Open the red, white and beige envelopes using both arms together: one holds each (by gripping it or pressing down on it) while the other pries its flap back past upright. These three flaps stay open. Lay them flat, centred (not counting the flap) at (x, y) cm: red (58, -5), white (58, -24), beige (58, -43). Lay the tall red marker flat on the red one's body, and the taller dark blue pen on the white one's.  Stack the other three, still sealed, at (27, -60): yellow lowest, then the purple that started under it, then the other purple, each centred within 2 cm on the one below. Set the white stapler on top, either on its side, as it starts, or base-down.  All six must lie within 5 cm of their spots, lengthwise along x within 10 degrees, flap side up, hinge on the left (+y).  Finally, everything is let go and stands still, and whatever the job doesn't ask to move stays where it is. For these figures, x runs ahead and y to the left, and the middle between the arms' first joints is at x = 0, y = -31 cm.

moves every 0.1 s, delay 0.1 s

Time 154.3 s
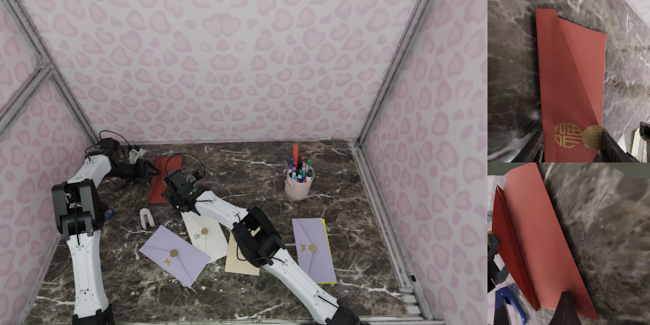C551 R429733390446570547564570468000 L411730413567568530571430502055

R507514494496500496500 L506498500499501497500
R507513494496500496500 L506499500
R507513494496500496500 L508495500499500501514
R507513494496500496500 L510491500499500501512
R507513494496500496500 L512489500498500510520
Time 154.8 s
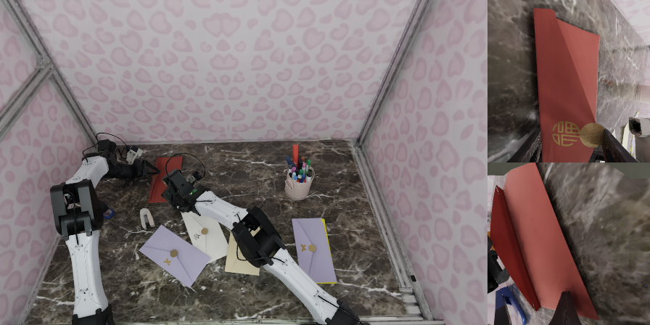C551 R429733390446570547564570468000 L411729413572563530566425501063

R507513494496500496500 L512489500498499520514
R507513494496500496500 L512491500498499528508
R507513494496500496500 L509494499498499532500
R506512495496500496500 L506495498499499532500
R506512495496499496500 L505494498499499531500
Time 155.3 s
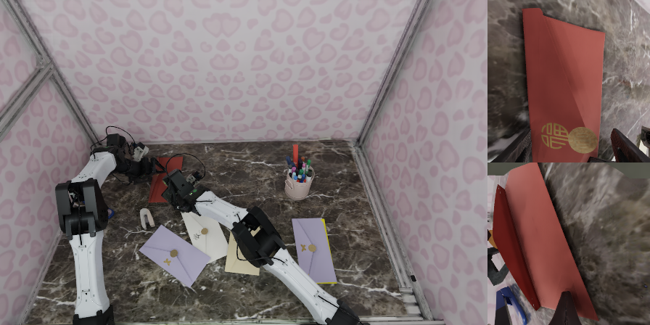C551 R429733390446570547563571468000 L414729413556578529581441502080

R506511495496499496500 L503493497499499530500
R505511495497499496500 L501492497499499530500
R505511495497499496500 L493489497500499530500
R505511495497499496500 L486485496500498530500
R505511496497500497500 L480483497500498523495
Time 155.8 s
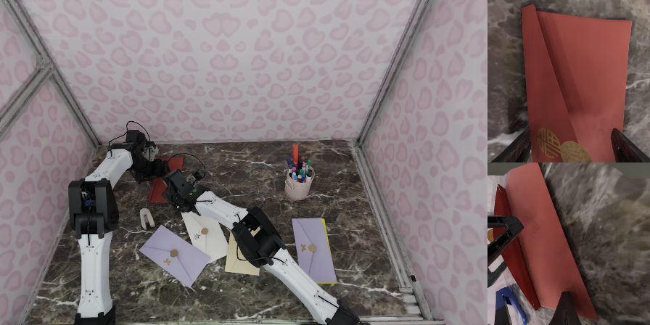C551 R429733390446570547563570467000 L415732413526593527596473501080

R504511496498500497500 L476482498500498515495
R504510496498500497500 L475477501501499508495
R504510497498500497500 L475473505503499505495
R504510497498500497500 L478471507504500503495
R504510497498500497500 L482472506504500502495
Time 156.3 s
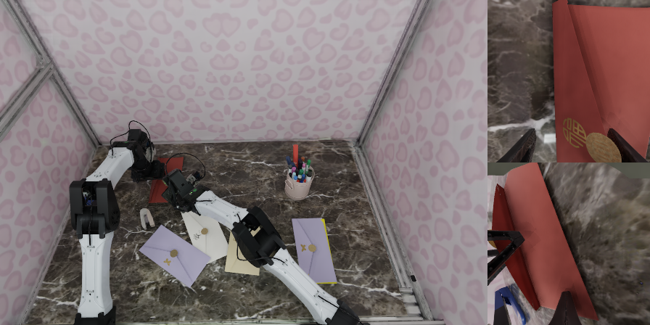C551 R430733389447571546564570467000 L410731412512596524599487502073

R503510497 L486475505504501502495
R503510497 L486477504503501502495
R503510498 L485479504503501501495
R503510498 L484479505504501501495
R503510498 L488482504504501501495
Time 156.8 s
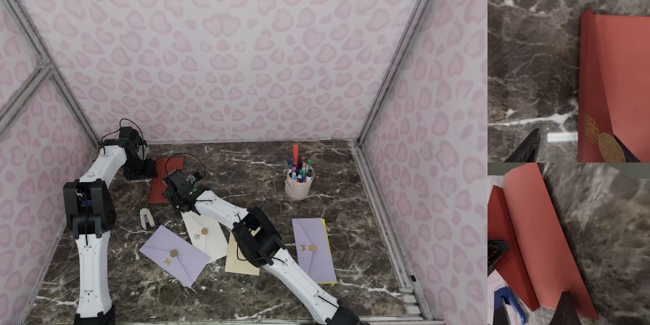C551 R430733389447571546564569467000 L403728412511596524599488502063

R503510498 L491485504504501501495
R503510498 L495487504504501501495
R503510498 L495489503504501501495
R503510498 L493490503504501500495
R503510498 L492488504504501500495
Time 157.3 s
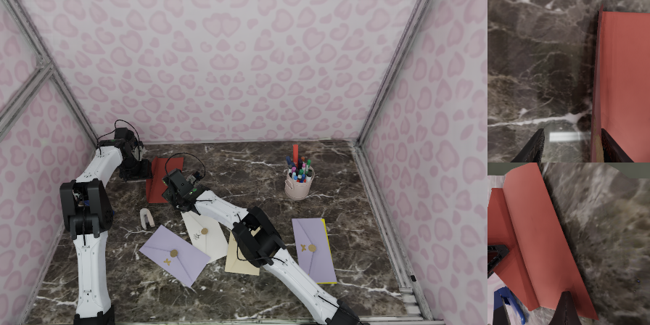C551 R430733389447572546564569467000 L399730411510597524599489502055

R503510498 L494484507505500500495
R503510498 L497484507505500500495
R503510498 L500484507505501500495
R502510498 L501484507505501500495
R502510498 L501484507505501500495
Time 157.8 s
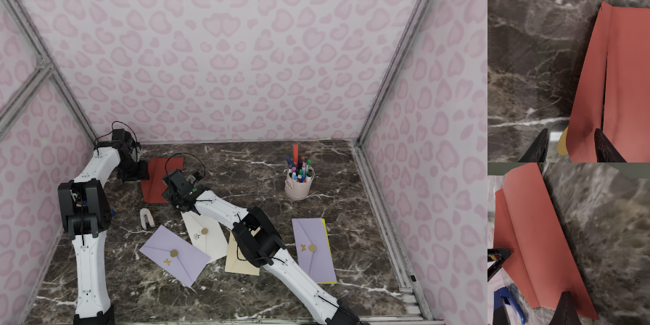C551 R430733389447572546564569467000 L397730411510597524599489502046

R503510498 L501484506505501500495
R502510498 L501485506504501500495
R502510498 L501485505504500500495
R502510498 L500485504503500500495
R502510498 L500485504503500501495
